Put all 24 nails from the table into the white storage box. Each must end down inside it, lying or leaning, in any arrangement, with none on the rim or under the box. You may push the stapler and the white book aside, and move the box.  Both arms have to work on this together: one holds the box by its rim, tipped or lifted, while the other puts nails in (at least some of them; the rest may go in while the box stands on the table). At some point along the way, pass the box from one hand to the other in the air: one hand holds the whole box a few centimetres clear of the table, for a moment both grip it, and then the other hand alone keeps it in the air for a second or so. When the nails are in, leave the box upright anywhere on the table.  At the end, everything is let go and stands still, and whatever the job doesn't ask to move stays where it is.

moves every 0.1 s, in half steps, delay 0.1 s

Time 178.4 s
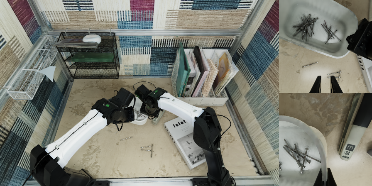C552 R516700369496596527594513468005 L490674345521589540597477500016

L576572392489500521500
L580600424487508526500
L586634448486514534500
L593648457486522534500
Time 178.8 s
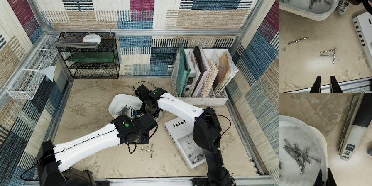C552 R516700369496596527594513468005 L505684324515594530599487493016

L585638469495518522500
L574622478499514511500
L550590496504504502500
L533568507506500498500
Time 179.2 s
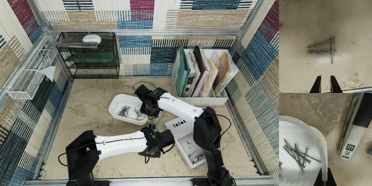C552 R516700369496596527594513468005 L515706316503598521599501483016

L519542511506498498500
L513524510506500498500
L510516510
L506516508
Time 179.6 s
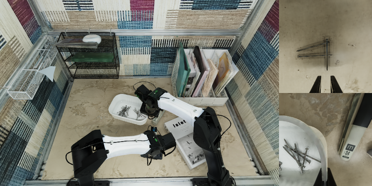C552 R516700369496596527594513468005 L518711316505597522599499483016

L502516506
L501516507
L499514506
L498510504
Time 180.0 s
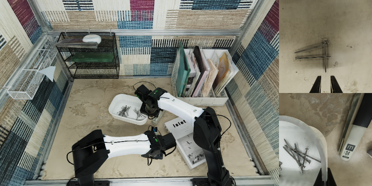C552 R516700369496596527594513468005 L518712317505597523599499483016

L500504503
hold
hold
hold
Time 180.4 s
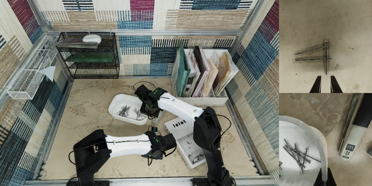C552 R516700369496596527594513468005 L518713317504597524599500483016

L502520503500496500500
L507538505500492500500
L504544505500494500500
L502540503
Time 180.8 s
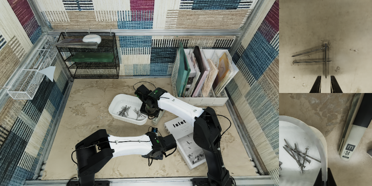C552 R516700369496596527594513468005 L518716317502597524599501484016

L505524503
L508516507501496494500
L507516505
L504516505
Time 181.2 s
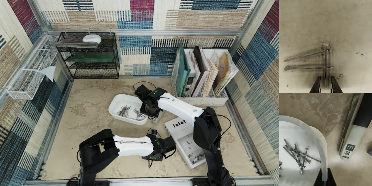C552 R516700369496596527594513468005 L519721317502597524599501484016

L502516503500496497483
L502518503500496497483
L496518501498496501494
L496520501
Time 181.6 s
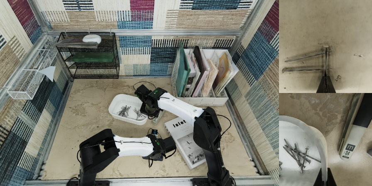C552 R516700369496596527594513468005 L519721318504597525599500484002

L496488501
L496456501
L497416500
L501380502
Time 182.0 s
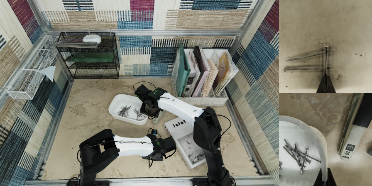C552 R516700369496596527594513468005 L519720318502597524599502484002

L501402502501496494499
L494442499
L486478496
L489492496
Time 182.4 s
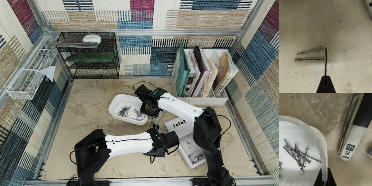C552 R516700369496596527594513468005 L521709319504597525599500485002

L492492496
L493490498
L493490498
L495490497
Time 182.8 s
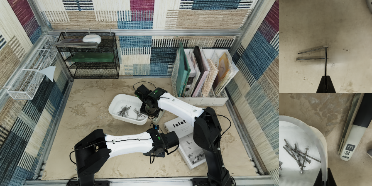C552 R516700369496596527594513468005 L520709318503597525599501485002

L496490498
L499490498
L500490500
L502492499
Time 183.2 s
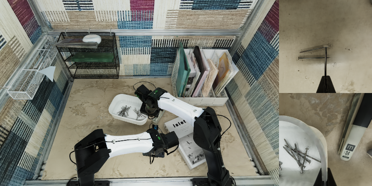C552 R516700369496596527594513468005 L519709318502597524599502486002

L503494500
hold
hold
hold
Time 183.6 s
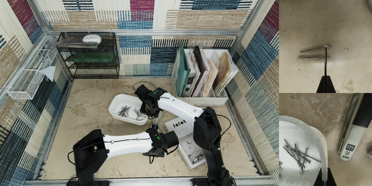C552 R516700369496596527594513468005 L519708318503597525599500486002

R502494503500488500496 L485484507
R504488505500476500496 L468470515
R507488509498460501496 L432434533503504498499
R508488514498448501496 L399406549505506496499
R508494514500448503496 L377390561508510497499
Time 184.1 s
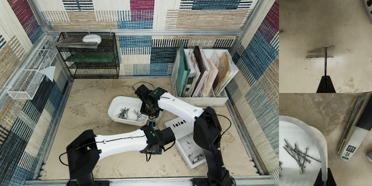C552 R516700369495597525597511478005 L514701321505596526599498488002

R506498511501450504496 L375388560509514498499
R500498503502464506496 L387420579508518501499
R496488501502476506496 L402446602507522502499
R490480500502486509496 L429474637509524498499
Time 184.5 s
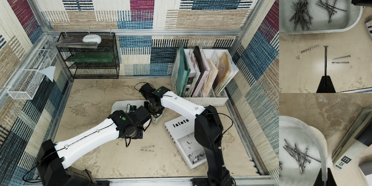C552 R519703371492597522600508497005 L493683334509594533599494490002

R490476503503490510496 L453486657512528496499
R491476502503494510496 L475524649512530493499
R492474503503496510496 L489552638514530492499
R496476501503498508496 L501584598513526490499
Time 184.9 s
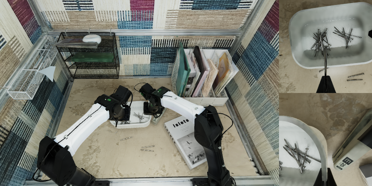C552 R518703371490597522600510501005 L480683356510593535599494487002

R497480500502498506496 L510606568513522490499
R499488498 L516596543509518493499
L519570541511514491499
R502506499 L521530542514508492529
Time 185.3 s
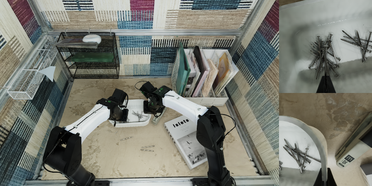C552 R517699371487596524599513503005 L477698362513593534598494480002

R503508500 L517512538512506493529
R503508500 L510494513508506494529
R503506500 L501482489505506496510
R502506499 L486450447505504496505
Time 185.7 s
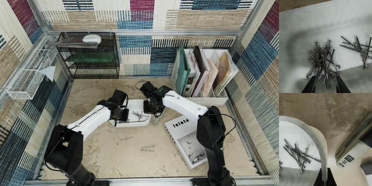C552 R517699371486596524599513503005 L478700365515591538597493478035

R502506499 L475414413505504496500
R502506499 L468390388505504496500
R502506499 L464390376
R500504500 L488420359484530505500
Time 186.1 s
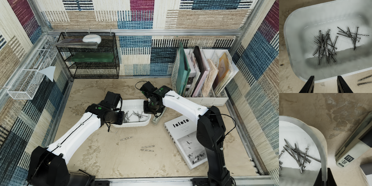C552 R517700371487596523599513502005 L474684352518588543597491477037

R500504500 L511442352473554514500
L555476363468582520500
L585502369467598526500
L601544405468606530500
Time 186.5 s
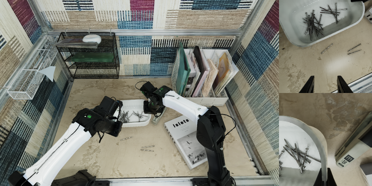C552 R517700371487596523599513502005 L477674331522593530588494453037

L605572446472608532500
L605594488479608532500
L610598510487610528500
L624600522495608522500
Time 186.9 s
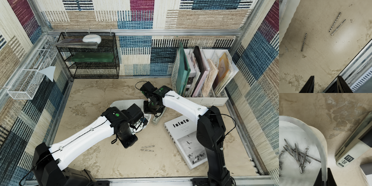C552 R517700371487596523599513502005 L491686321511599503552497415037

L633606530499606518500
L612606529503578510500
L588604528505550503500
L551578523506526498500
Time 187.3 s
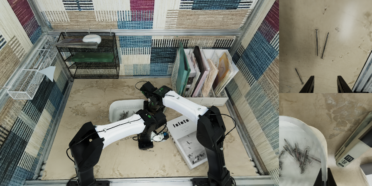C552 R517700371487596523599513502005 L509704323499600495509495401037

L535558518506514495500
L521540511503508495500
L512532503502506499500
L508526501
